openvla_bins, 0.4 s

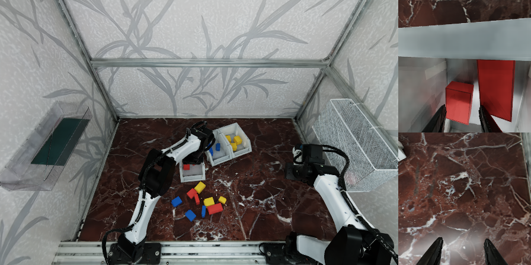R 408 175 850, 8 19 98, 99 13 -10, 51. L -53 154 985, -28 50 82, 96 7 28, 39. Camera 904, 0 -63 -78

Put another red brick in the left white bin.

128 128 128 128 128 128 138 128 128 128 128 128 128 107
